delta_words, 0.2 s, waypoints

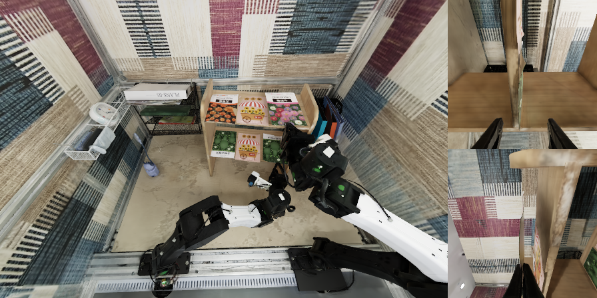R 202 339 361, 2 -5 100, -1 100 5, 2. L 221 581 355, 21 -1 98, 1 -100 -1, 47. Camera 799, -1 78 63, 100 1 0

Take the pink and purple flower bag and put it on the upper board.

R right 10 down 11 away 12 tipnear 1 cw 3 tipright 1 close 2 L right 2 down 1 away 9 ccw 1 tipright 1 open 1
